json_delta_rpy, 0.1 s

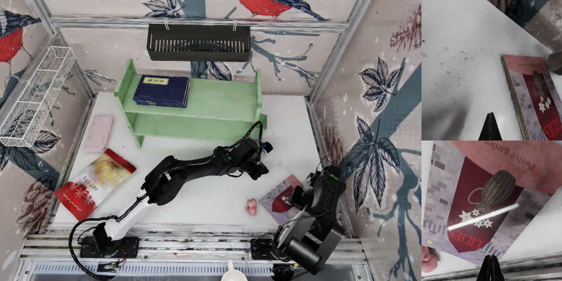R 150 -379 57, 10 16 -98, -46 -87 -18, 0. L 297 -286 48, 6 -80 -60, -84 -37 40, 0. Camera -163 -42 978, 55 -1 -84, 1 -100 2

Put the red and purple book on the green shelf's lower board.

{"right": {"position": {"x": 1.6, "y": -1.6, "z": -2.0}, "rotation": {"roll": -0.5, "pitch": -0.5, "yaw": -0.5}, "grip": 0.45}}
